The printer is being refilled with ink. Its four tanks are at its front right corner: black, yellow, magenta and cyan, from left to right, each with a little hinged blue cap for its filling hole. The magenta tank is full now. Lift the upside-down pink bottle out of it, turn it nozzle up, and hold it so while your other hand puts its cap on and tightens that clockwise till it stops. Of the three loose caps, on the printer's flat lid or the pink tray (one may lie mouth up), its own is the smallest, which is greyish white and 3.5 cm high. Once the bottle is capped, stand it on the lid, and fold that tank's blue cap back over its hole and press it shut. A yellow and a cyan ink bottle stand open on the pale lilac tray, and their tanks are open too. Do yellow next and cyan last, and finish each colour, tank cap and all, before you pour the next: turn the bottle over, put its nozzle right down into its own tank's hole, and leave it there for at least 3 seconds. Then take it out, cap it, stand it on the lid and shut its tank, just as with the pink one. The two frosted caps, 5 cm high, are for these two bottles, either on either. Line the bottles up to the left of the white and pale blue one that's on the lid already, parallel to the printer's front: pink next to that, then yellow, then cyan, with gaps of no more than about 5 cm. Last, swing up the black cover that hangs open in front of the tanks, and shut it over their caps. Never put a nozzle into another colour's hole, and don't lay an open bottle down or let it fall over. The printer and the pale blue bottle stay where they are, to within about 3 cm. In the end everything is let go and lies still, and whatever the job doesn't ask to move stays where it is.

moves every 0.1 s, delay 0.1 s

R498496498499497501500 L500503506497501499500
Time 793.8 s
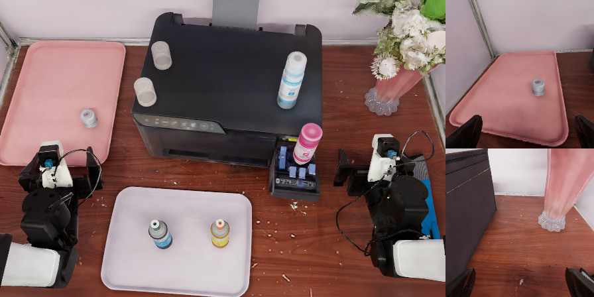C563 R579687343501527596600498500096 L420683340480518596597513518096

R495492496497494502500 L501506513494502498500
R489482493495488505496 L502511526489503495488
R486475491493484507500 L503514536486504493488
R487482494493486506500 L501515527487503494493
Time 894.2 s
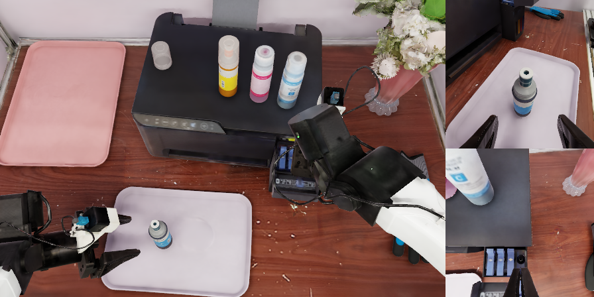C563 R548662331509575566599499487000 L460683295585544529533497406063

R509501488497498500500
R507498490498498500500
R508498490
R508498490
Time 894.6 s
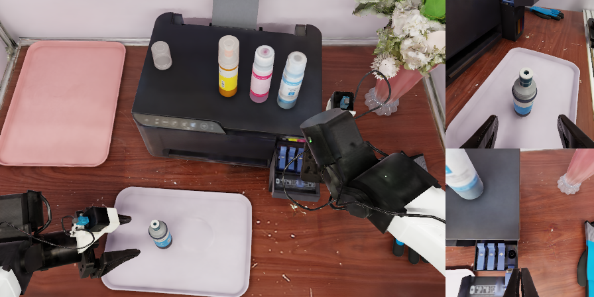C563 R550661330509575566599498488000 L460683295585544529533497406063

R508498490
R507499490
R507500491
R505501492
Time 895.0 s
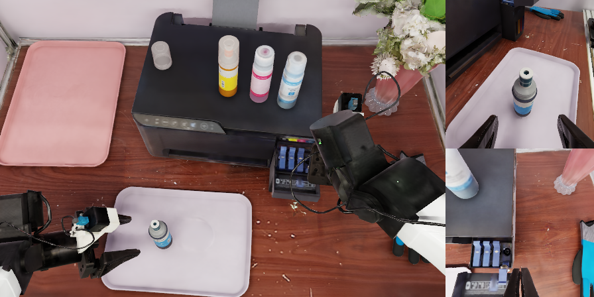C563 R553660328509574566599498488000 L460683295585544529533497406063

R502502493
R500502494
R500502495
R500502495
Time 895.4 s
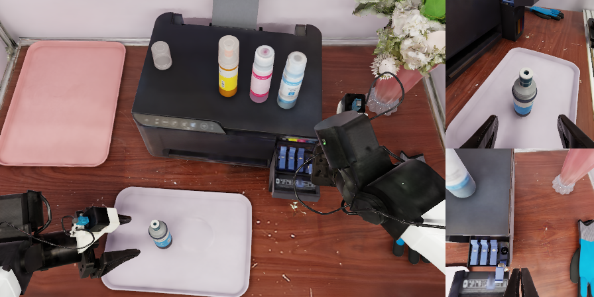C563 R553660328509575566599498488000 L460683295585544529533497406063

R500502495
R500501496
R500501497
hold
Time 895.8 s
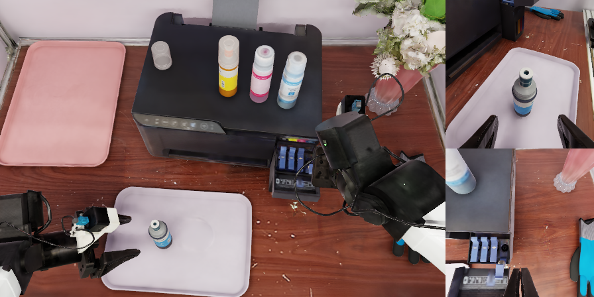C563 R553660327508576565599498489000 L460683295585544529533497406063

hold
hold
hold
L507501503
L513503505
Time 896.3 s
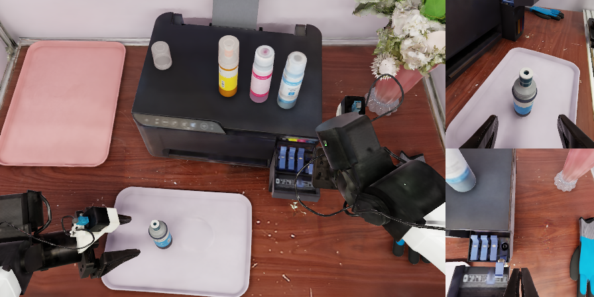C563 R553660327508576564599498489000 L460682296585544529533497406063

L522505509
L524509512500497501500
L520508515500495501500
L515507518501493501500
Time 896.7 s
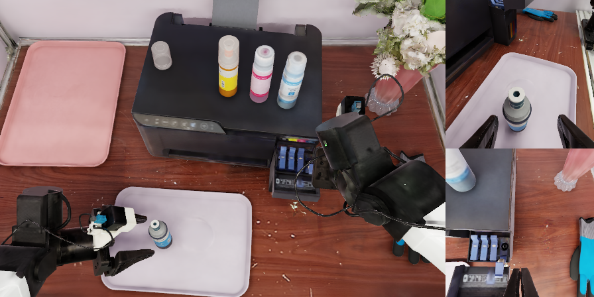C563 R553660327508576564599498489000 L469683296587544523527497404063

L512506518501493501500
L508506514501493501500
L503505510501494501482
L499504508501495501482
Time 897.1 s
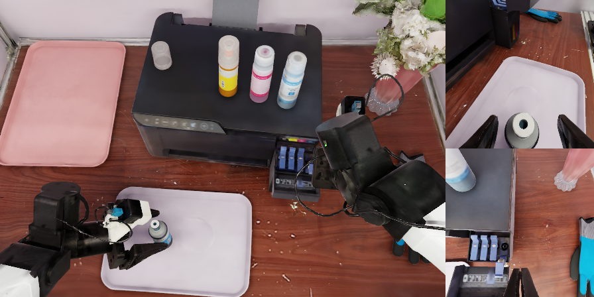C563 R553660327508576564599498489000 L473684299586544526530497405055

L497505505500496501490
L497506503500497501500
L498505502500497501500
L498505502
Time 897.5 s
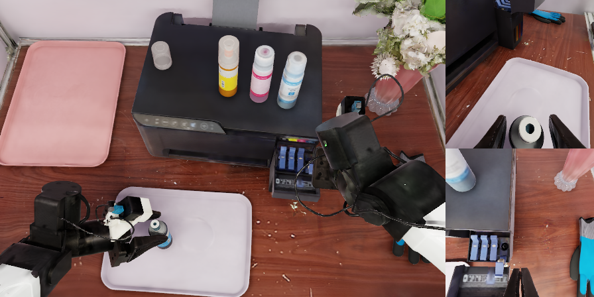C563 R553660327508576564599498489000 L473684300586544528532497405045

L498505501500498501470
L498503501500499501470
L499502500500499501484
L500502500500500501485
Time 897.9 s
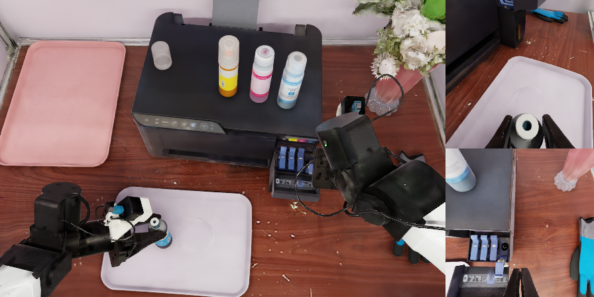C563 R553660327508576564599498489000 L473685301585544529533498406032

L500502500500500501485
L499497500
L499492499
L499487499
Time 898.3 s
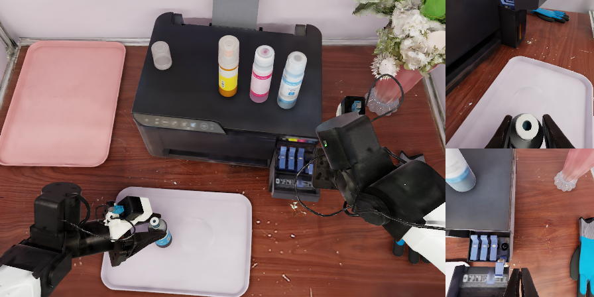C563 R553660327508576564599498489000 L472685301584545529534498406032

L500482499
L501483501
L502484502
L502487501
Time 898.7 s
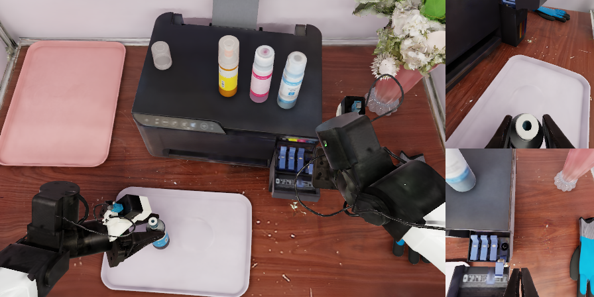C563 R553660327508576564599498489000 L472683300583547529535496406032

L502488501503501498490
L503487502503501498490
L503486503504501498490
L503488503503501498490
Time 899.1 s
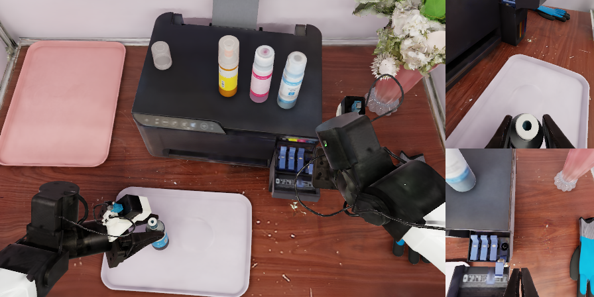C563 R553660327508576564599498489000 L472683300583547529535497406032

L502491502502501498490
L502495500
L501498498
L501498499
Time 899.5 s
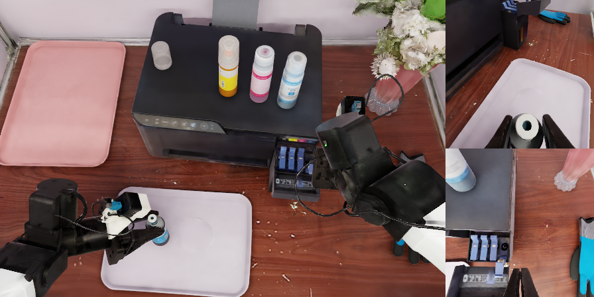C563 R553660327508576564599498489000 L472681301584546530535498406032

L501498499
hold
hold
hold
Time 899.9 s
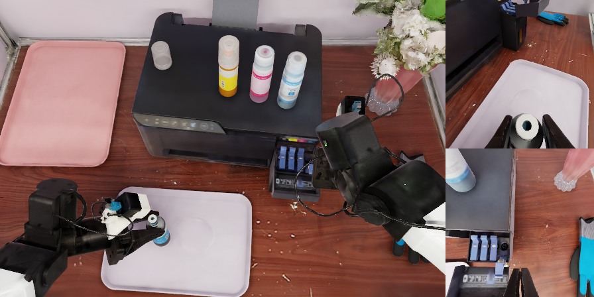C563 R553660327508576564599498489000 L472680301584545530534498406032

hold
hold
R499498500501497501514
R498496500503494502507
R496492500505487503508
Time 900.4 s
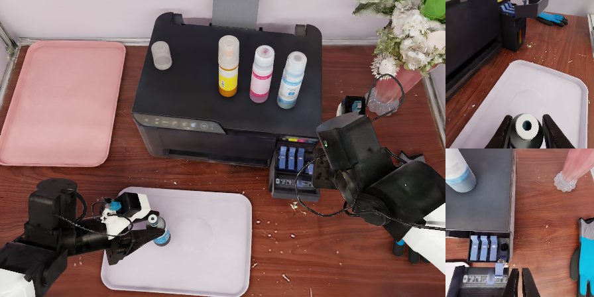C563 R554660327508575565599499490009 L472680301585545529534498406032

R492489501506480505500
R488487502507475506511
R484486502508472506508
R480486501508469506513 L501491500
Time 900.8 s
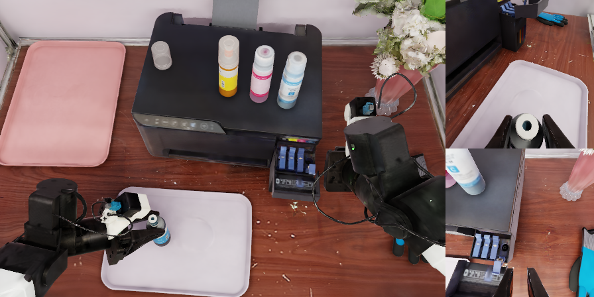C563 R555657327494571571600504505017 L472680301585545529534498406032

R478486501509468507509 L502481501
R478486501508469507512 L508470505500501498490
R478486500508471506508 L514465507499501496490
R478486499508473506505 L517469507497500495490
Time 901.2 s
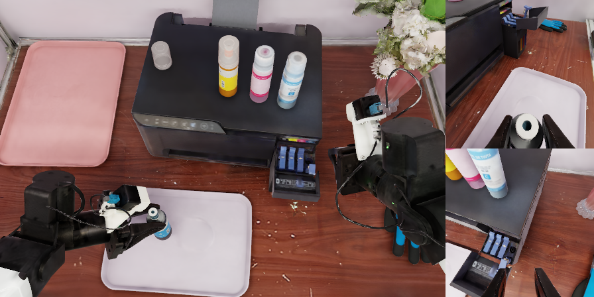C563 R553654327474565571596508528033 L475671303586542529532500405032

R479487498507475506509 L522475510495500494490
R481487498507476506508 L526478515494499492490
R481487498507476506500 L530476521496499491490
R483489498506480505500 L521480520499497493490
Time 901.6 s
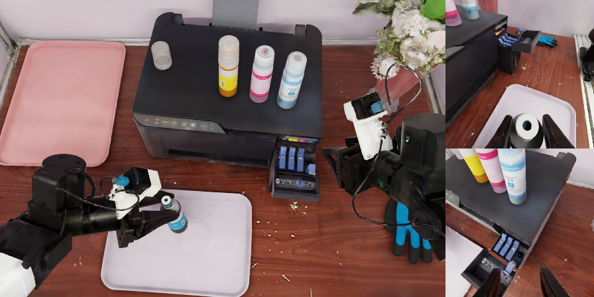C563 R551651328459560569589510544041 L483664305590537523528491405032

R483490498506480505508 L522476522501496492490
R483489498506479505508 L524473523501496491490
R485489498506479506505 L530470526500497489490
R486490498505482505500 L522475522501497491490
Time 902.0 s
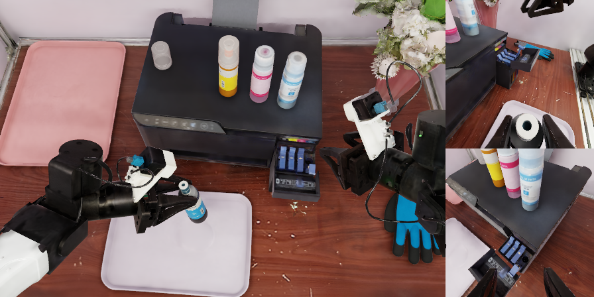C563 R549649327447555565581510558049 L493657310593530521526485405032

R485487498506481505508 L522474523502496491490
R484484498507480506508 L524472523502497490490
R485482499507478506505 L531468526501497489490
R487482498507482506500 L523474522502497491490
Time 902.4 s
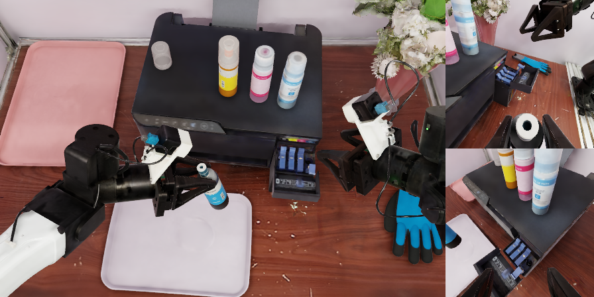C563 R548648328437551559572510568057 L501651316596522519524481405032

R486481497507481506508 L523473522502496490490
R486483494507480506508 L524471522501496489490
R487483495507479507505 L530468526501497488490
R488486494504482506500 L522474522501496491490
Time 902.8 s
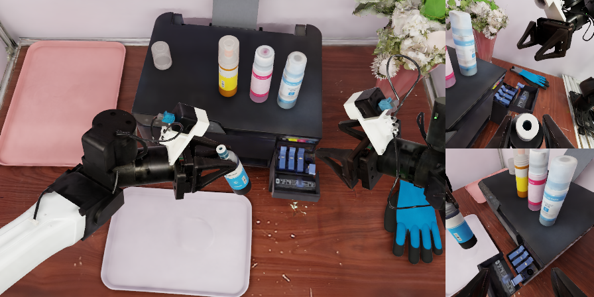C563 R547645328428545553562507578064 L510644321597514518521477405032

R487487493504481506508 L522473522501496490490
R487485492504480507508 L524471522501496489490
R488485493504479507505 L530467525501497488490
R490488492503482507500 L522474521501496490490
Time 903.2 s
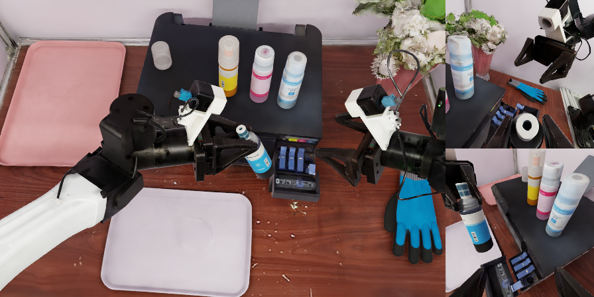C563 R545643329421541546552505585072 L517638325598507517518474405032

R489487491503482507508 L518469515500496488490
R489487489503481508508 L517462511499496485490
R490485491503480508500 L520457510499497483490
R491488491502484508500 L514466510500496487490
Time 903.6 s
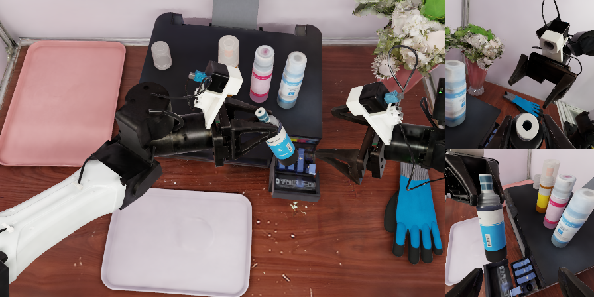C563 R544640329415538537540501592080 L524629327599497515513470405032

R492490490501486507500 L514475507500496490490
R492490488500488507500 L515481505500495492490
R493489491500489507500 L518484504500495493490
R494490492499490508500 L516487504500495494490
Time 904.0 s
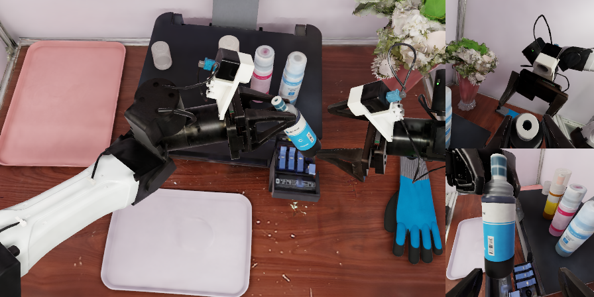C563 R543639328411536530531498595080 L529624326599491514510468406032

R494492493498492507500 L513490506501494495490
R495493494497494507500 L511491505501495495490
R496493494497495506500 L510493505502495496490
R496492495497496506500 L509494506502495497490
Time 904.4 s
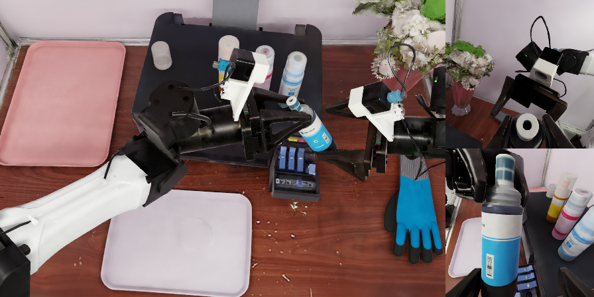C563 R542639327410535527528498596080 L534623325598489514509468406032

R496492496497496507500 L508494507502494497490
R496493496497497506500 L508495507501494497490
R497495497497498505500 L506496508501494497490
R498496498498499503500 L503498509501494498490
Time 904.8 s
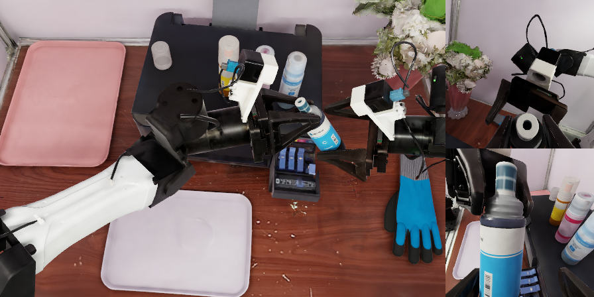C563 R542638326408531524525501597080 L536622324598488513509468406032

R499498499 L501498510501494498490
L500496509501494498490
L500496509501494498490
L500497509501494498490
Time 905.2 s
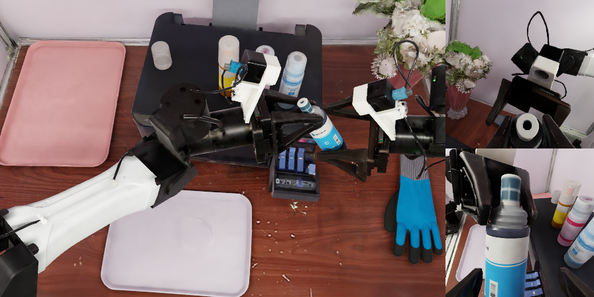C563 R541637326407530523524502597080 L537622325598488515511468406032

L500497507501495498490
L500498505501497498490
L500498503
L500498501
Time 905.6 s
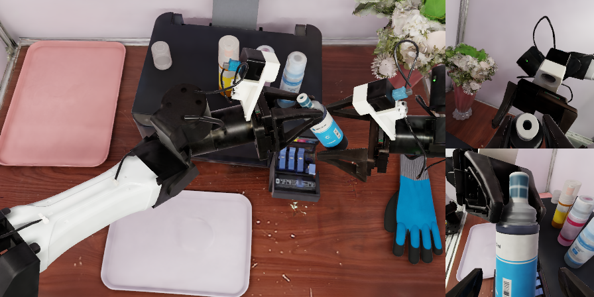C563 R541637326407530523525503597080 L537622327597487519514468406032

hold
hold
hold
hold
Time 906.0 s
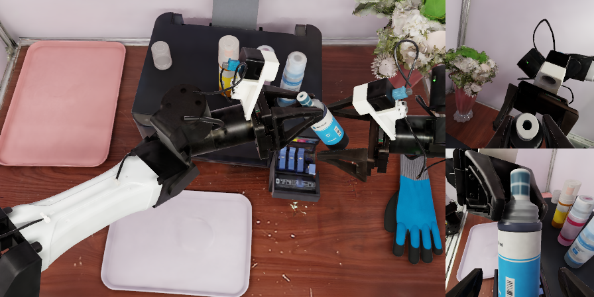C563 R541637326407530523525503597080 L537621327597486519514468406032

hold
hold
R501501501501500499482
R501501501501500499482
R500501501501500499490
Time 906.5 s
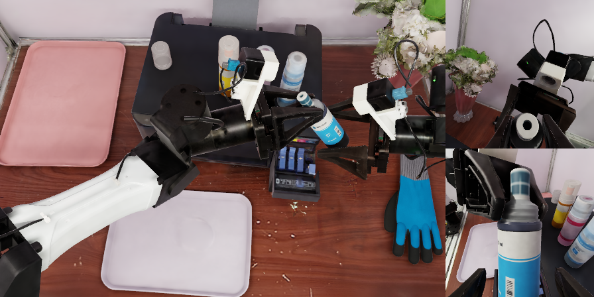C563 R541637326407530523525503597063 L537621327597486519514468406032

hold
hold
hold
R500500500501500500483
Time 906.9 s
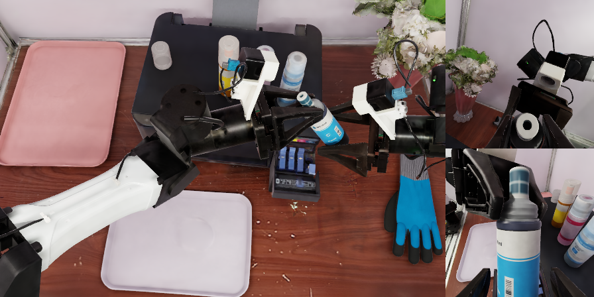C563 R541637326408530523525503597063 L537621327597486519514468406032

R500500500500500500483
R500500500500500500491
hold
hold
